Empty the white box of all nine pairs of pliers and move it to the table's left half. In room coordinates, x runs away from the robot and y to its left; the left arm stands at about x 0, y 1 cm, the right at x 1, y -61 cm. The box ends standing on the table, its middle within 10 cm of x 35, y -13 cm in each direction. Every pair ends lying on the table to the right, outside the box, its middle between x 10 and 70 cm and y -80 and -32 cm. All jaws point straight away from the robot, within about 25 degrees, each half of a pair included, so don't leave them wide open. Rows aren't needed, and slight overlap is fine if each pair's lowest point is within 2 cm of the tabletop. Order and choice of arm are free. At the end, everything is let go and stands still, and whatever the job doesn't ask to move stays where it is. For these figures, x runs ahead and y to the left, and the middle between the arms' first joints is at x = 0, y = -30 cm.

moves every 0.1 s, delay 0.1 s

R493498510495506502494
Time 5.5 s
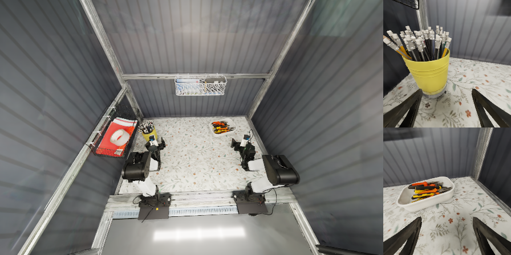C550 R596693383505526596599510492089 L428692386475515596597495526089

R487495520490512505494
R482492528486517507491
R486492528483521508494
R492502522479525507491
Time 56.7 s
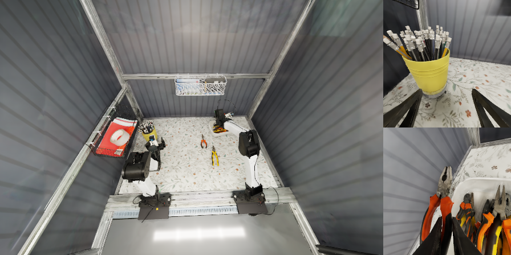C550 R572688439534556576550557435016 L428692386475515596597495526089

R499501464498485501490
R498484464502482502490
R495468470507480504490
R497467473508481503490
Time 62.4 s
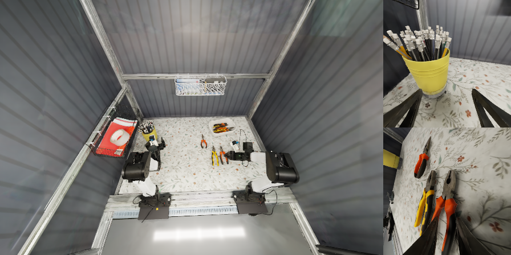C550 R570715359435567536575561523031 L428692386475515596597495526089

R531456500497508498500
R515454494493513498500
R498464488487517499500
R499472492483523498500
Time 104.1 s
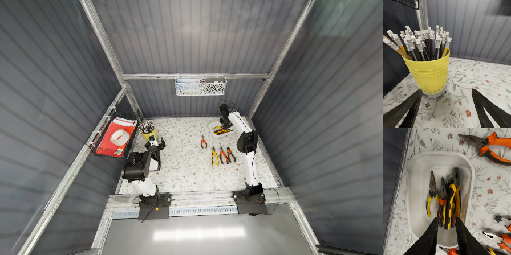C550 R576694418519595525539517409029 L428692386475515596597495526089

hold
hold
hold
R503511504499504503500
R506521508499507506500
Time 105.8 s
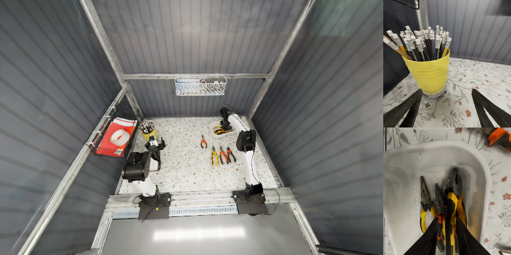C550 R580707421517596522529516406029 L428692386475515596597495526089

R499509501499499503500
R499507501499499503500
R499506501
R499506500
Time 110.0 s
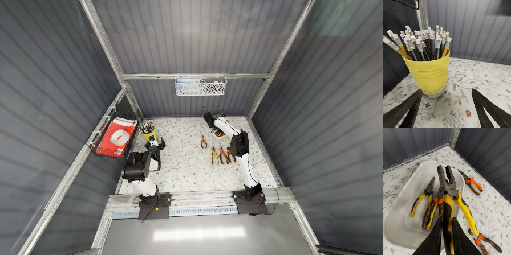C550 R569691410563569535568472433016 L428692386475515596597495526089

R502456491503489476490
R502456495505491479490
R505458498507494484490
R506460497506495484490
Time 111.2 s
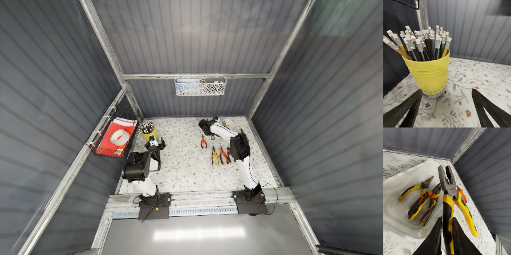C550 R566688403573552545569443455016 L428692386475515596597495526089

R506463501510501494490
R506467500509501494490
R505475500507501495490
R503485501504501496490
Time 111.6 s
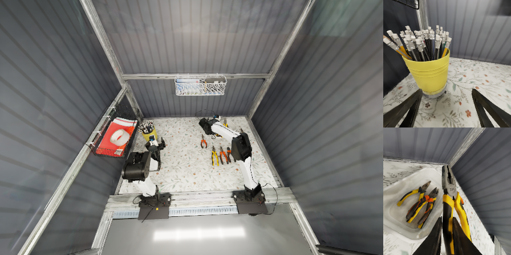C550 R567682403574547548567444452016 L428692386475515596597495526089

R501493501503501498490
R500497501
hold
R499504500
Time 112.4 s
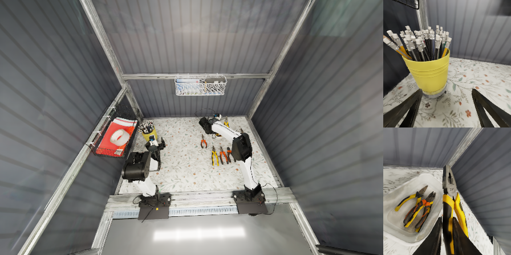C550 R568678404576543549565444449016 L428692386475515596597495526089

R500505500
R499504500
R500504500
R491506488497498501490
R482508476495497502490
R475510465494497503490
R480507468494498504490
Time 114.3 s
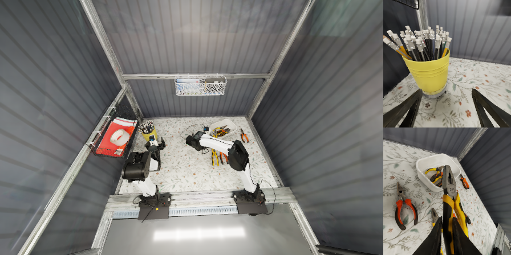C550 R542683373562555556578452461016 L428692386475515596597495526089

R489506463494500507490
R489509463492500506490
R490512461491500505490
R490519459487499503490
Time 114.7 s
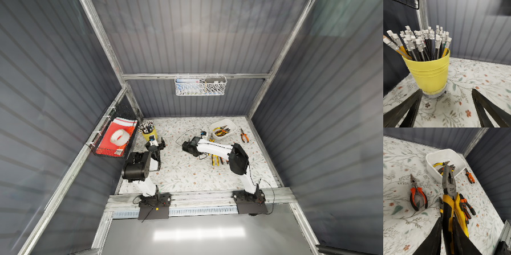C550 R534685364555560558583458464016 L428692386475515596597495526089

R490524460483498500490
R496523467483499498490
R499532472482499496490
R500542474480499494490
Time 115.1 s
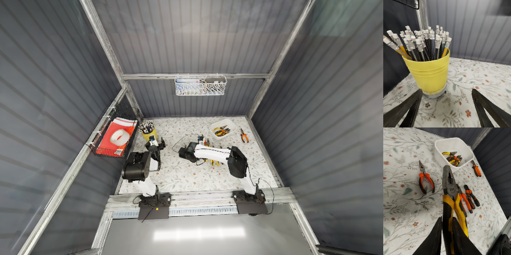C550 R528689355550566556587460471016 L428692386475515596597495526089

R501546477480499493490
R503552480482498494490
R505550483485497496490
R506545485487497498490
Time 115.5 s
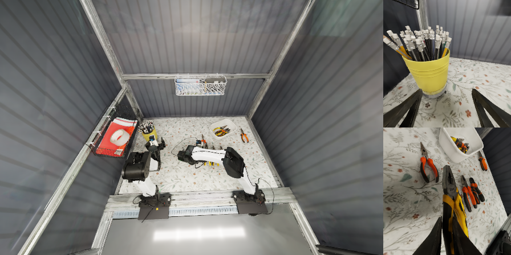C550 R526699351551571550586455476016 L428692386475515596597495526089

R504540488488498499490
R503534489489498499490
R504531490490499498490
R507529490491499497490
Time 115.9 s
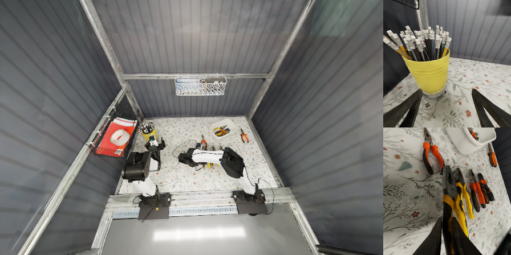C550 R526707350548574548588456480016 L428692386475515596597495526089

R508527490491500496490
R509525490492500495490
R509524490492500495490
R510524490492500495490
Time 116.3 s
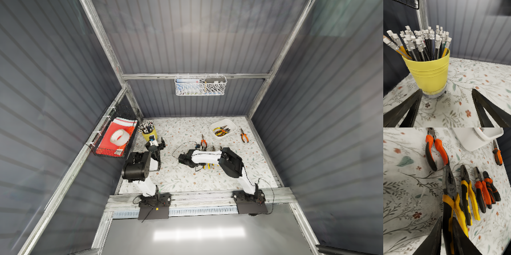C550 R525711350547574548588457481016 L428692386475515596597495526089

R511523490492500495490
R511520490492500495490
R511517490492500495490
R511515490492500495490
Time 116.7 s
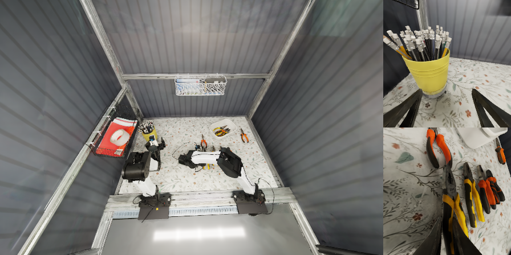C550 R525714350546574548588457481016 L428692386475515596597495526089

R512514489492500495490
R511512490492500495490
R507508493494500497490
R504503497497500498490
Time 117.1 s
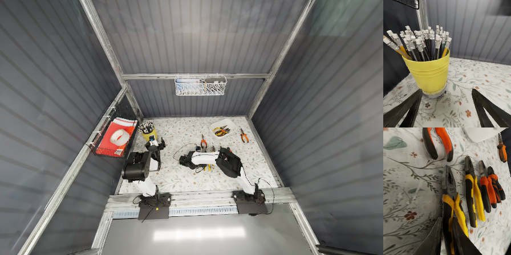C550 R527717348549575544587453484016 L428692386475515596597495526089

R503500498
R503500499
R503499499
R503499499
R502499499
R502499499
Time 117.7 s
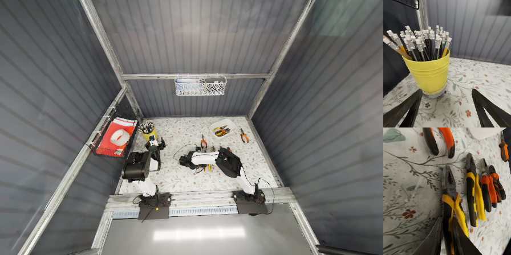C550 R527718348549576543587452485016 L428692386475515596597495526089

hold
hold
R500499501500501500516
R500499501500501500516
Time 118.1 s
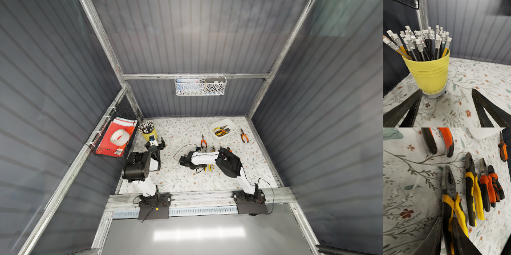C550 R527718347550576543586452485017 L428692386475515596597495526089

R499500501501501500514
R495502501501501503500
R495502501501501503500
R496502502
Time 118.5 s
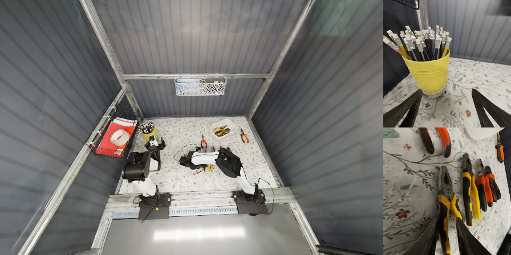C550 R528717347551575542585450485031 L428692386475515596597495526089

R483484501
R470465501
R475447501502505506500
R491439496502509507500
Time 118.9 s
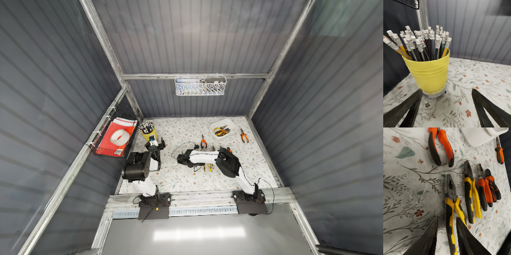C550 R521711350548576544588455482031 L428692386475515596597495526089

R515448500500513507500
R525451508501516510500
R530461519501516512500
R532471528501515511500
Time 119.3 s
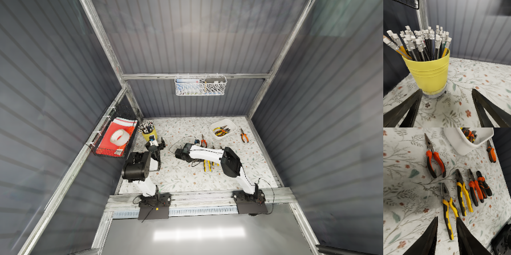C550 R522698352547578542588462471031 L428692386475515596597495526089

R527483527500512509500
R524491526500510509500
R522495527500508511500
R522495530502508513500
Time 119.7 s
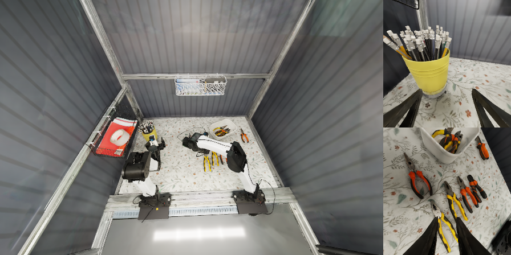C550 R533694363549580535584468456031 L428692386475515596597495526089

R513493521502504511500
R512493524503504511500
R512494526503504512500
R517495531503506513500
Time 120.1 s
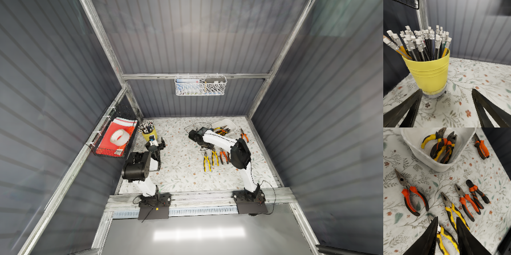C550 R540694371547583532581474448031 L428692386475515596597495526089

R513493524503504511500
R513492525503504511500
R512492527504504512500
R515492533505506513500
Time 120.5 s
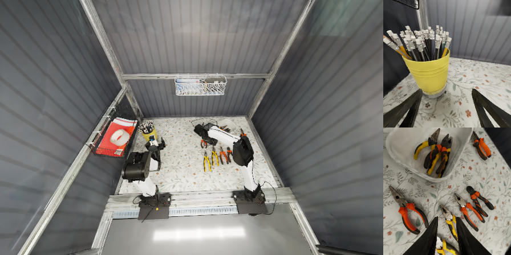C550 R547695380545585528578479441031 L428692386475515596597495526089

R510490527505504512500
R510490530506504512500
R510493532505504512500
R512493537506505513500
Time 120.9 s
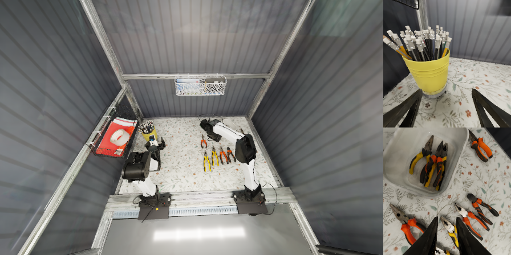C550 R555695388541587527573486433031 L428692386475515596597495526089

R508495531505504511500
R511501531503504509500
R511505531502504509500
R513505537503505511500
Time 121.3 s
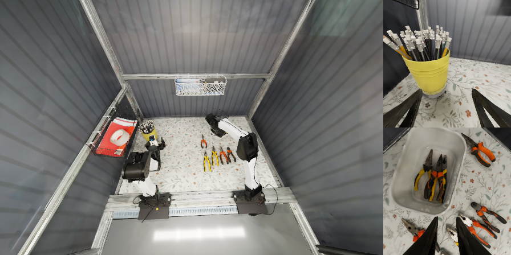C550 R561692397536589528567496426031 L428692386475515596597495526089

R510503527502503509500
R513502529503504509505
R512502531503504510505
R512502535504504510500
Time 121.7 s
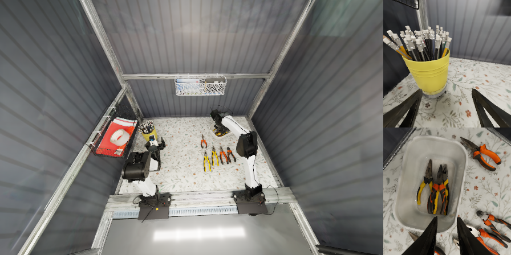C550 R568693406533591527561502421034 L428692386475515596597495526089

R510503527502502509500
R511504521501502507500
R506503517500501507500
R504502518501501507500
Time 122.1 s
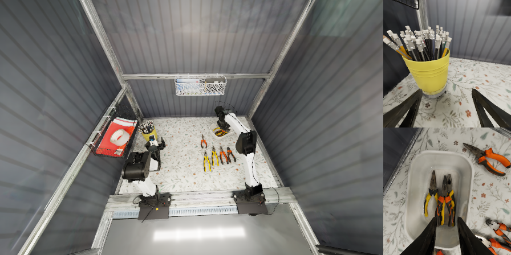C550 R573693415529592528554508416035 L428692386475515596597495526089

R503502516501500506500
R503503512500500506500
R503503510500500505500
R502502510500500505500
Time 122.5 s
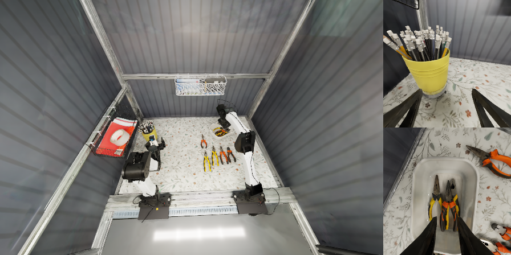C550 R576693419526592528552511415035 L428692386475515596597495526089

R501502510500500504500
R500502510501500504500
R501503508500500504500
R500504504500499504500
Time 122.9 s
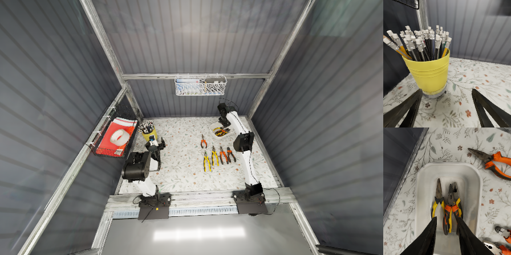C550 R577693422525593528550512414035 L428692386475515596597495526089

R498502504500499504500
R497503502500499503500
R495497505502498503500
R495499505502498503500
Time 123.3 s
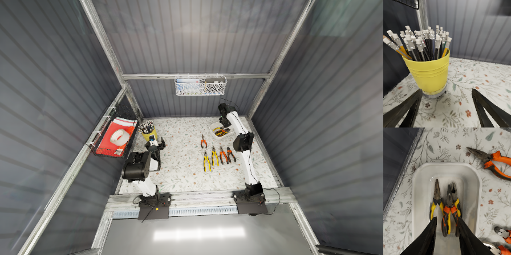C550 R578694422525593526549511414035 L428692386475515596597495526089

R495499505502498503500
R496499504502499503500
R497499503
R499498503
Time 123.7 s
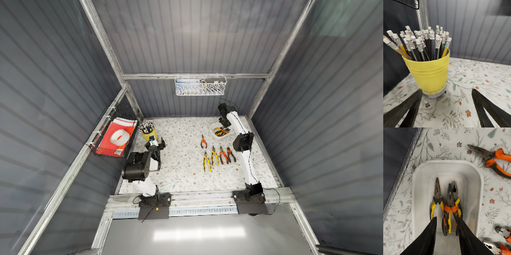C550 R577695422523594526549511414035 L428692386475515596597495526089

R500494503
R500494502
R501493501
R501493500
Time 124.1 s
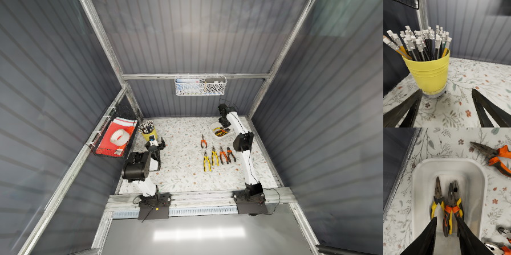C550 R577696423522594526549512414035 L428692386475515596597495526089

R501492500
R500492500
R500493501
R500496500
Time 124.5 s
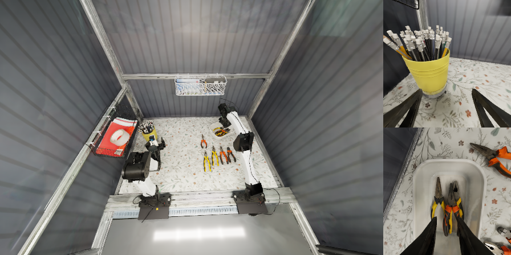C550 R577695423522594527549513414035 L428692386475515596597495526089

hold
R500501499
R500502498
R505516500495497504500
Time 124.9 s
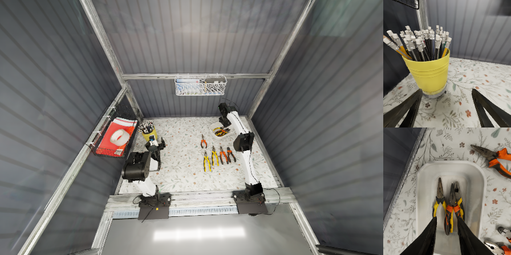C550 R577694423522593529549515414035 L428692386475515596597495526089

R508530500491495508500
R508530500491496507500
R507539500491496507500
R501545500491495506500
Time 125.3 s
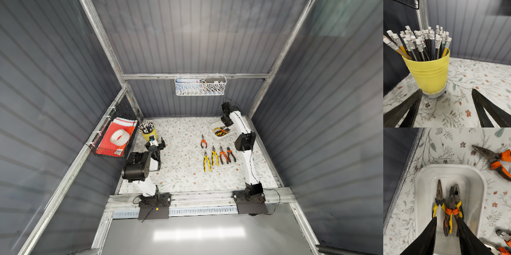C550 R581695424516595527550515415035 L428692386475515596597495526089

R499548499490494506500
R496535503495495506500
R496533505497497504500
R499534505497499502500
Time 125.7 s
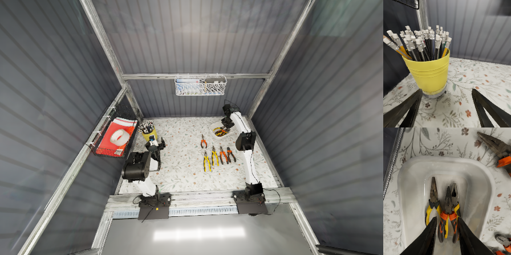C550 R581702423511597521553512416035 L428692386475515596597495526089

R499530505497499501500
R499528505
R499531504497499501500
R500532503497500501500
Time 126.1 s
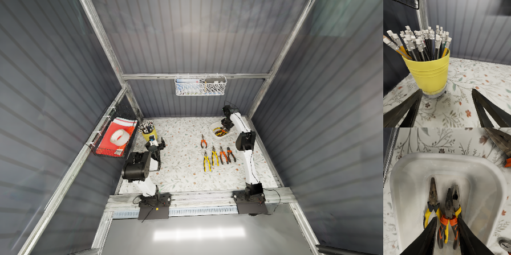C550 R581705424510597521554512417035 L428692386475515596597495526089

R500533502496500501500
R500532501496500501500
R500529501496500501500
R499526500496500500500
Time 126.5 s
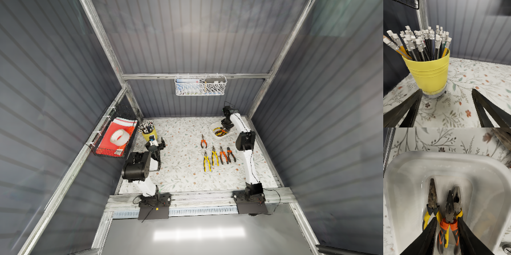C550 R582707425509597521554513417035 L428692386475515596597495526089

R499526499496500500500
R499525499496500500500
R499523500497500500500
R499521499497500500500
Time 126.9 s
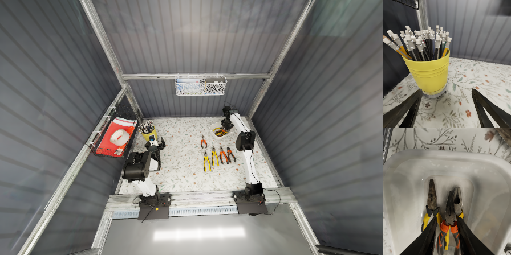C550 R582709425509597520554512417035 L428692386475515596597495526089

R499515499
R499507499
hold
hold
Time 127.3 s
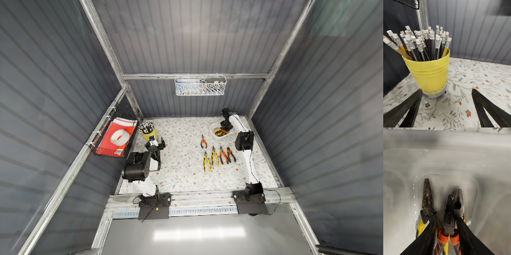C550 R582714425509598518554511416035 L428692386475515596597495526089

hold
hold
hold
hold
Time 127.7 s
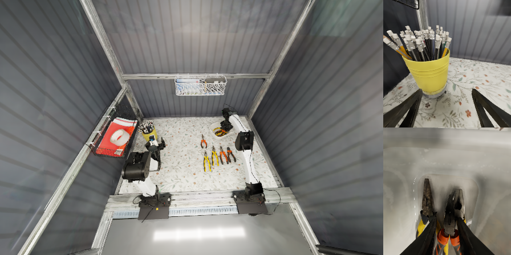C550 R581714425509598518554511416035 L428692386475515596597495526089

R500499498499500500465
R500499499499500500465
R499499500500500501482
R500499502501500500482
